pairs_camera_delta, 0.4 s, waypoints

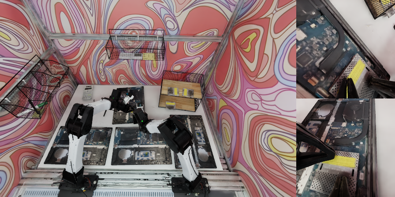R -78 122 960, -29 -20 93, 96 -9 28, 0. L -119 86 990, 69 28 66, 64 17 -75, 0. Camera 846, 1 -64 -77

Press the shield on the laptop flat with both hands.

R: position x=+4 y=-23 z=-35 rotation rx=-3.4 ry=+2.2 rz=-1.3 | L: position x=-5 y=-22 z=-34 rotation rx=-2.7 ry=-2.9 rz=+1.4
